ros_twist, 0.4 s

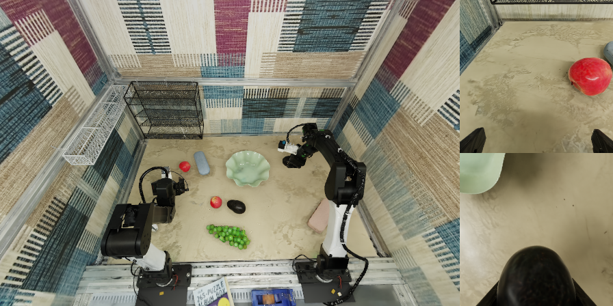R 473 -263 87, 17 31 -93, 90 -44 2, 53. L 384 342 71, 87 23 -43, 21 -97 -10, 93. Camera -113 59 882, 63 -1 -77, -2 -100 0

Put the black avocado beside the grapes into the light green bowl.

right_twist: {linear: {x: -0.002, y: 0.010, z: 0.003}, angular: {x: 0.00, y: 0.01, z: -0.02}}
right_gripper: {position: 0.043}
left_twist: {linear: {x: 0.000, y: 0.000, z: 0.000}, angular: {x: 0.00, y: 0.00, z: 0.00}}
left_gripper: {position: 0.093}
